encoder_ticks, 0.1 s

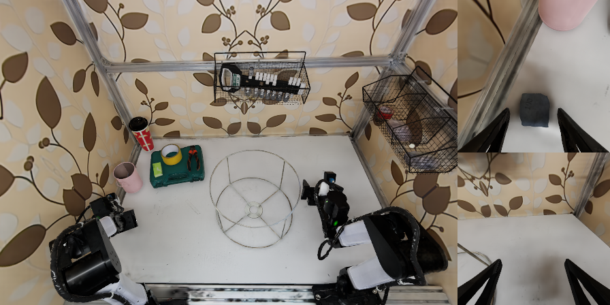R joints 3 86 13 60 11 4, 359 -314 116, 96 -13 -23, -14 -99 -4, 93. L joints 27 95 41 -6 3 9, 324 458 25, 48 16 -86, 30 -95 -1, 67. Camera -107 42 879, 66 -3 -75, -9 -100 -4
2084,3030,2192,2734,2173,2096,93,2357,3132,2517,1976,2087,2155,67

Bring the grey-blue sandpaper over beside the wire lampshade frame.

2084,3030,2192,2734,2173,2096,93,2358,3161,2516,1982,2089,2155,68
